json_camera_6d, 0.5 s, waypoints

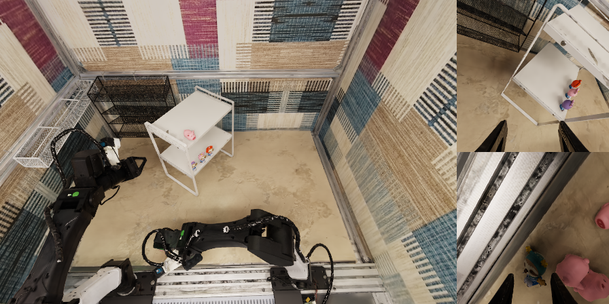R -154 388 785, -17 59 79, -59 -70 40, 39. L -319 36 744, 31 -34 89, 88 -26 -40, 52. Camera 898, -1 -63 -78
{"right": {"position": [-0.154, 0.388, 0.785], "rotation": [-0.786, 0.397, -0.474, -0.594, -0.699, 0.398], "gripper": 0.039}, "left": {"position": [-0.319, 0.036, 0.744], "rotation": [-0.372, -0.903, -0.217, 0.876, -0.263, -0.404], "gripper": 0.052}}

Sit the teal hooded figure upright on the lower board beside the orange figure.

{"right": {"position": [-0.163, 0.403, 0.808], "rotation": [-0.795, 0.399, -0.456, -0.580, -0.722, 0.378], "gripper": 0.038}, "left": {"position": [-0.319, 0.036, 0.744], "rotation": [-0.372, -0.903, -0.215, 0.876, -0.264, -0.404], "gripper": 0.053}}
